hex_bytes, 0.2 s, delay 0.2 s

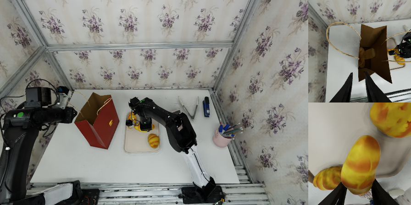R -47 802 498, 6 99 14, -6 -14 99, 48. L -378 551 416, 8 76 64, 99 0 -12, 25. Camera 862, 0 75 66, 100 0 0

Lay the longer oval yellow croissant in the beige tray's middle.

7FC7F88108147F98069FA7FD800803800800800BE2
